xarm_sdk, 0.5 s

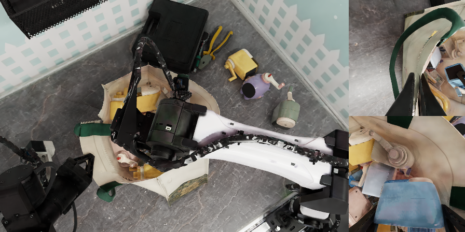R 314 -116 200, 26 -31 -91, -61 -79 10, 85. L 371 97 187, 48 -62 -62, -1 -71 70, 5. Camera 160 1 820, 29 -18 -94, -53 -85 0
right.set_servo_cartesian([314.1, -115.7, 200.5, 174.0, -23.5, -35.0])
right.set_gripper_position(758)
left.set_servo_cartesian([371.0, 96.8, 186.6, 131.6, -20.4, 20.9])
left.set_gripper_position(42)

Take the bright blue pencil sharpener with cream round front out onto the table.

right.set_servo_cartesian([317.2, -158.7, 299.3, 184.6, -27.7, -25.7])
right.set_gripper_position(702)
left.set_servo_cartesian([371.0, 96.9, 186.5, 131.5, -20.3, 20.9])
left.set_gripper_position(0)
